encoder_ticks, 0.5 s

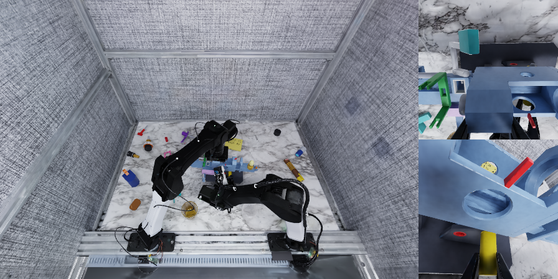R joints 67 114 62 -30 65 48, 278 -48 66, 86 -31 -40, -8 -86 51, 16. L joints -42 123 123 -84 -4 -37, 325 21 159, 13 -1 -99, -10 -100 0, 39. Camera -132 55 878, 63 0 -78, 0 -100 0
2805,3345,2756,1702,2791,2590,16,1566,3453,3445,1093,2001,1628,39

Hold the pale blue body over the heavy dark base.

2815,3355,2766,1681,2796,2612,31,1565,3449,3438,1097,2003,1630,54
